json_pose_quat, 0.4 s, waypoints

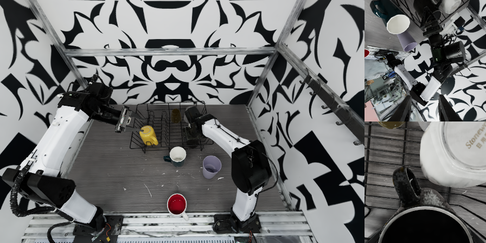R 401 -127 107, 36 6 -93, 18 -98 0, 82. L 305 98 333, 1 -87 -49, 80 -29 53, 34. Camera -52 -56 802, 62 -1 -78, -1 -100 1
{"right": {"position": [0.401, -0.127, 0.107], "rotation": [0.016, -0.978, -0.089, -0.187], "gripper": 0.082}, "left": {"position": [0.305, 0.098, 0.333], "rotation": [0.452, 0.773, 0.386, -0.221], "gripper": 0.034}}

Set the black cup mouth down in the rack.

{"right": {"position": [0.402, -0.128, 0.102], "rotation": [0.013, -0.979, -0.089, -0.185], "gripper": 0.058}, "left": {"rotation": [0.451, 0.773, 0.387, -0.222]}}
